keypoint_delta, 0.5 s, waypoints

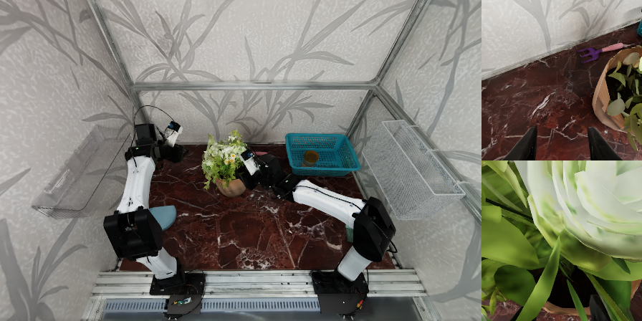R 7 664 494, -61 50 61, 71 0 70, 48. L -255 607 573, 35 62 70, 90 -1 -44, 46. Camera 882, -1 76 64, 100 1 0

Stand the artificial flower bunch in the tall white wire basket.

R473517529509508503503507496 L500500500
